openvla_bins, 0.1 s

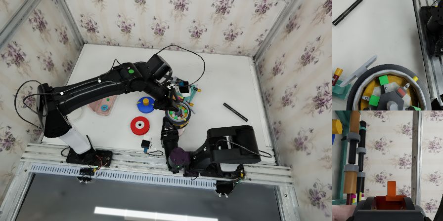R -1 56 756, -21 -87 46, 3 -47 -88, 56. L 42 -20 709, 68 46 58, -14 85 -52, 32. Camera 839, 2 -50 -87

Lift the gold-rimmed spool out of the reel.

128 128 128 128 128 128 134 128 128 128 128 128 128 95
